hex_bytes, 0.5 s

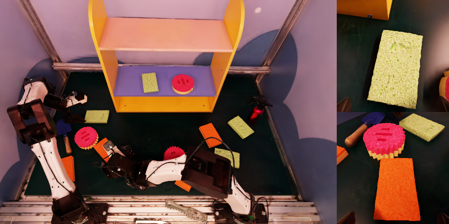R -213 797 314, -61 54 58, 70 1 71, 95. L -397 801 543, 66 74 12, 18 0 -98, 97. Camera 857, 2 82 57, 100 -3 0

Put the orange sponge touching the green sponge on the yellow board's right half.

7DB7B38FE9108317640448028078087FC8157FD011
